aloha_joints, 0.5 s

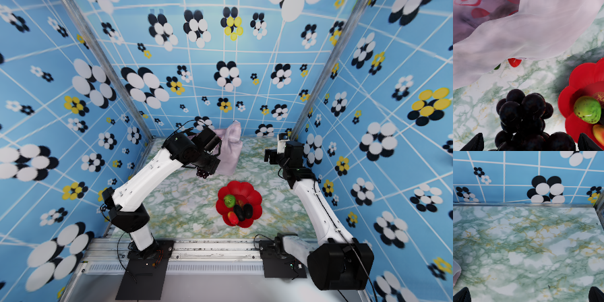R joints 1 71 59 -18 0 -1, 396 -304 254, 86 1 -50, 1 -100 0, 92. L joints -48 107 126 -86 -14 -19, 303 35 284, 42 -11 -90, -42 -90 -9, 77. Camera -47 -53 799, 64 0 -77, 0 -100 0
[-0.838, 1.865, 2.204, -1.497, -0.241, -0.324, 0.84, 0.011, 1.231, 1.033, -0.322, -0.003, -0.011, 1.00]

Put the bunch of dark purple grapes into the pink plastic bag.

[-0.592, 1.925, 2.407, -1.462, -0.195, -0.127, 0.40, 0.011, 1.231, 1.033, -0.322, -0.003, -0.011, 1.00]
